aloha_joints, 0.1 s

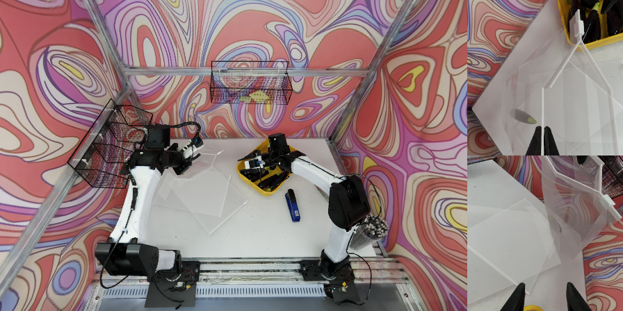R joints 26 107 84 -16 -54 -75, 372 29 218, 5 93 -36, 77 20 61, 41. L joints -2 78 88 -61 19 51, 341 241 300, 59 -34 -73, -75 -58 -33, 1. Camera -137 73 892, 64 -1 -77, -1 -100 0
[-0.043, 1.358, 1.543, -1.066, 0.331, 0.887, 0.01, 0.458, 1.873, 1.460, -0.272, -0.951, -1.304, 0.46]

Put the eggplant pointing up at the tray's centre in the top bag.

[-0.043, 1.358, 1.543, -1.066, 0.331, 0.887, 0.01, 0.373, 1.944, 1.623, -0.666, -0.748, -1.378, 0.42]
